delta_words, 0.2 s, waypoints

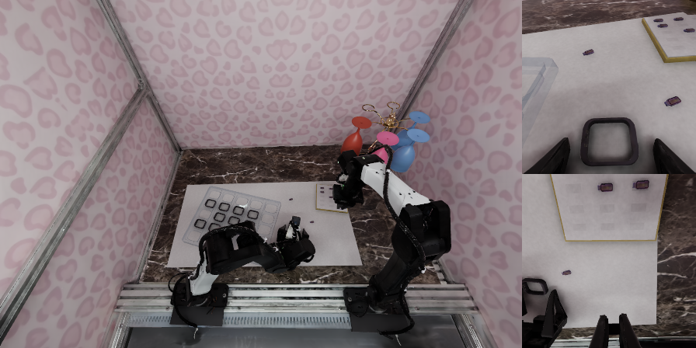R 272 766 414, -8 100 -4, 98 8 -18, 12. L 94 873 368, 22 48 85, 97 1 -25, 75. Camera 887, -4 79 61, 100 5 0

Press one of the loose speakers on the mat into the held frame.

R right 0 tipaway 0 close 12 L left 1 up 3 away 4 tipaway 2 ccw 1 open 1
